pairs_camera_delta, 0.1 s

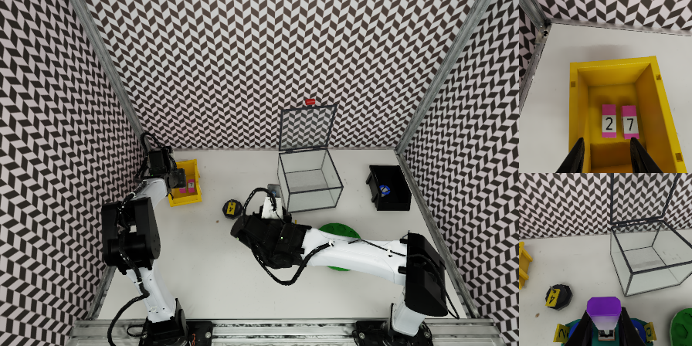R 37 94 762, 7 -48 87, 100 4 -5, 21. L -316 16 995, -8 -7 99, 99 -11 8, 42. Camera 886, -1 -63 -77

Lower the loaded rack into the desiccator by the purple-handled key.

R: position x=+1 y=+5 z=+6 rotation rx=-0.6 ry=-0.4 rz=-0.1 grip=-16 | L: position x=+0 y=+0 z=+0 rotation rx=+0.0 ry=+0.0 rz=-0.1 grip=-1
